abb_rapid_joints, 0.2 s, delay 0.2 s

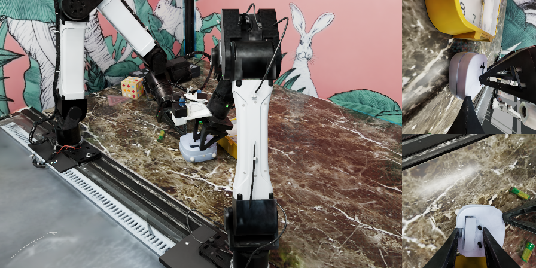R joints 46 117 86 -61 -25 -111, 211 14 51, -32 27 -91, 43 89 12, 39. L joints -16 100 46 -31 55 -4, 218 91 49, -21 -80 -56, -17 -53 83, 0. Camera -406 -567 579, 62 59 -51, 69 -73 0
T_ROB_R: MoveAbsJ [45.8,116.6,85.9,-60.8,-24.7,-110.8], vmax, fine, tool0;
T_ROB_R: g_MoveTo 39.3;
T_ROB_L: MoveAbsJ [-15.8,100.0,46.0,-31.0,55.1,-4.3], vmax, fine, tool0;
T_ROB_L: g_MoveTo 0.0;

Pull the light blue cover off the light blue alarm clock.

T_ROB_R: MoveAbsJ [45.1,114.3,85.3,-60.6,-25.8,-109.9], vmax, fine, tool0;
T_ROB_R: g_MoveTo 31.2;
T_ROB_L: MoveAbsJ [-15.7,100.2,46.0,-31.9,53.6,-4.0], vmax, fine, tool0;
